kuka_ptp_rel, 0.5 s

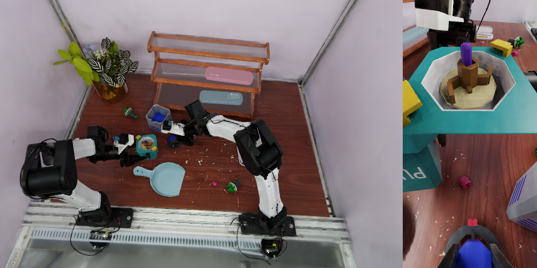R joints 41 119 79 -16 -35 -46, 323 80 56, -1 72 -69, 100 6 5, 30. L joints 13 89 31 -23 76 81, 244 188 91, 24 -94 -25, -97 -25 0, 58. Camera -135 -40 883, 51 0 -86, 4 -100 2

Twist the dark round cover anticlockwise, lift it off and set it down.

R: PTP_REL {A1 0.07, A2 -0.04, A3 -0.08, A4 -0.07, A5 0.10, A6 -0.21}
R: GRIP(49.9)
L: GRIP(17.1)
